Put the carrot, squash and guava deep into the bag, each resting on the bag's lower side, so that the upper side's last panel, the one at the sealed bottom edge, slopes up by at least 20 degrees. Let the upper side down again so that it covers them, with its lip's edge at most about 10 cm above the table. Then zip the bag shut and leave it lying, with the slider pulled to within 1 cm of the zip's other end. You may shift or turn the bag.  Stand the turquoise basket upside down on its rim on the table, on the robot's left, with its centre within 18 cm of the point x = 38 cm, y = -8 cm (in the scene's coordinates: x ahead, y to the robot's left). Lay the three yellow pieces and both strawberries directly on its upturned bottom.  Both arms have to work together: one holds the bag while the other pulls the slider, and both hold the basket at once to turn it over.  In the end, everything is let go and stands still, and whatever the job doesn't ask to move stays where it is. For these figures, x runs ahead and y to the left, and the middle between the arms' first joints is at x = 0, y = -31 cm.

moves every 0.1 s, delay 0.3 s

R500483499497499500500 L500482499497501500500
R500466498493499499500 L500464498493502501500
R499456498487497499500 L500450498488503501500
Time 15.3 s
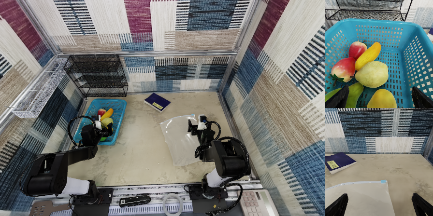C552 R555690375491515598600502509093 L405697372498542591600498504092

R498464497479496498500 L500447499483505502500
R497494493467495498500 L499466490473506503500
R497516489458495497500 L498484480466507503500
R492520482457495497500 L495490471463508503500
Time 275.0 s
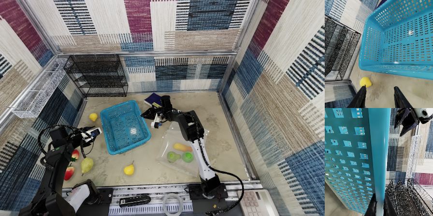C552 R464694383403506475494400499010 L404679350535548580536572441041

L501506504528521509500
L502506503528521509500
L504504501525518508500
L504501500522516507500
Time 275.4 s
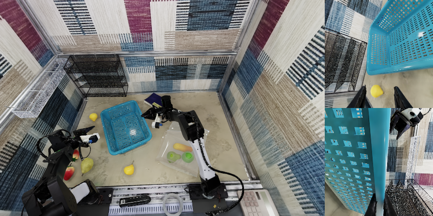C552 R465695383404505473495400499010 L401682352544536583523584451041

L505500498520514506500
L505502497518513505500
L505506496515512504500
L505507495514511504500
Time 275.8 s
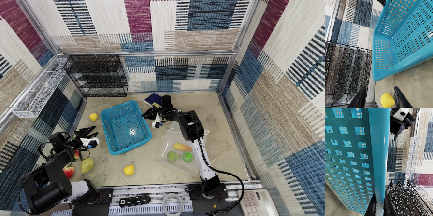C552 R465695383404505473495400499010 L401685354553523581511594467041

L505507495514510503500
L505508494513510503500
L506512495511509502500
L507514497510508502500
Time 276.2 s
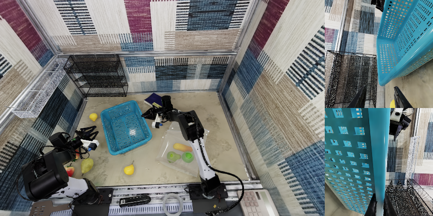C552 R465695383404505473495400499010 L401686356561514578502598481041

L508518497508507501500
L510518497507507501500
L514511498506508501500
L519506499504510500500
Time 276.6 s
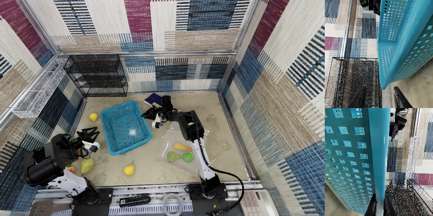C552 R465695383404505473495400499010 L401691357565508576498600491041

L516503498502508499500
L514503499500508498500
L512504499498507498500
L512506500497507498500
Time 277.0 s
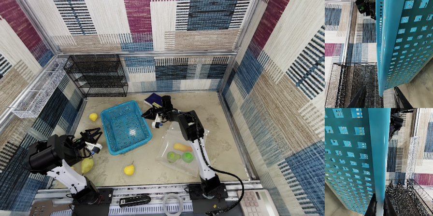C552 R465695383404505473495400499010 L405693358570505571495600497041

L510507498496505497500
L509508497496505497500
L510509497496505497500
L511509498496506497500
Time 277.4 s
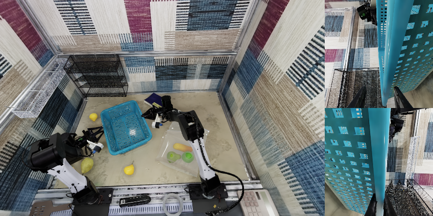C552 R465695383404505473495400499010 L408692360573505568494600499041

L511510498496506497500
L508509497496505497500
L505509496496504497500
L504509495496503497494
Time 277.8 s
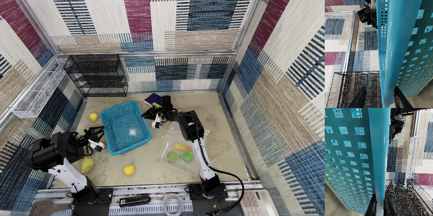C552 R465695383404505473495400499010 L410692360575505566494600499041

L504509495496503497494
L504508495496503498488
L504507495497503498488
L504505496497502498488
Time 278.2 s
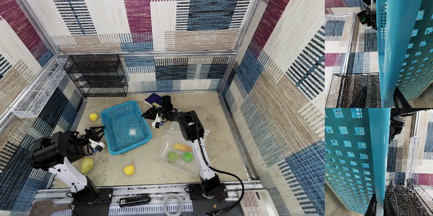C552 R465695383404505473495400500010 L411693361576505564495600499036

L503503496499502499488
L503501496499502499488
L503501497499502499490
L502500498500501499492
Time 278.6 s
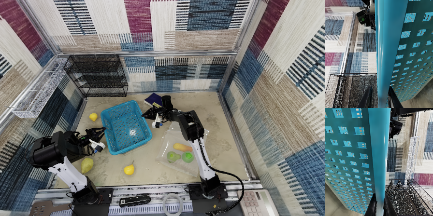C552 R466695383404505473495400500010 L411694360577505564496600496019

L502499498501501500494
L502499498500501500495
L502500498500501500495
L502500498500501500504
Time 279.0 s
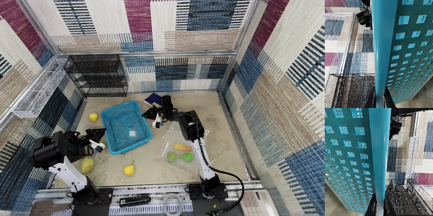C552 R466694383404505473495400500010 L411695360577505563497600496010

L502500498
L502500498
L502500498
L502500498
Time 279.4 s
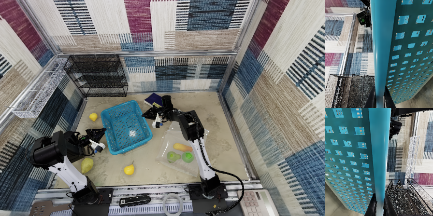C552 R466694383404505473495400500010 L411695360577505563496600496010

L502500498
L502500498
L501499498
hold
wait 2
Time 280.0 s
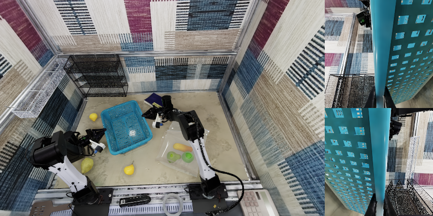C552 R466694383404505473495400500010 L411695360577505563496600497010

hold
R500491501500500500506 L501490500500501499506
R499482501 L502480500
R504466499 L506464500500503499500
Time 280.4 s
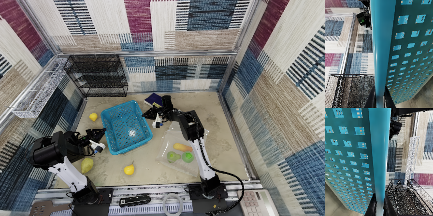C552 R466694383404505473495400500010 L411695360577505563496600496010

R509450497 L509451500500505499500
R514432493501500502500 L512442501501507499500
R518419490504500503500 L514436503504509500500
R514432491506499504500 L510453504505508501500
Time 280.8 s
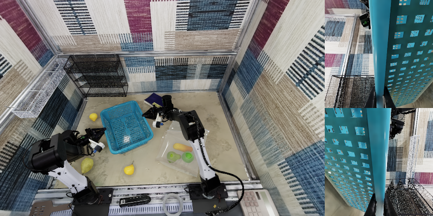C552 R467693383404505473493400505011 L413688358579506562498600493009

R515432489506498504500 L512454502504509501500
R518432487505497504500 L516454500504511500500
R516440488488498500500 L513461500489508492500
R510447489473498496500 L508470500476505484500
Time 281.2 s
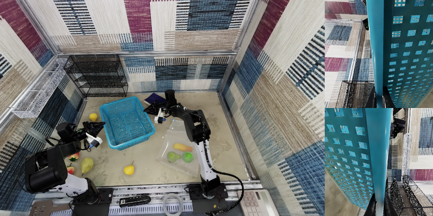C552 R471679383403505476493400506011 L417673359583504556499600493009

R505459490458499492500 L503482500462502477500
R502467491450499490500 L501489501454500474500
R502465492448500490500 L500490503451499473500
R502464493447500490500 L499489504450498472500
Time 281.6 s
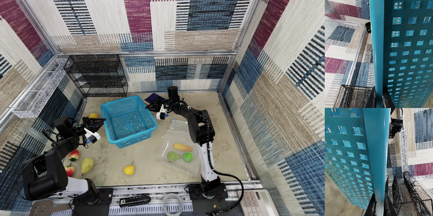C552 R475672382403505476487406532011 L421666358586504551512595472009

R501464492446499490500 L499487505450498472506
R501463492447499490500 L498486505449498472500
R501463492448499490500 L498487505449497472500
R501463491448499490500 L498487505449497472500
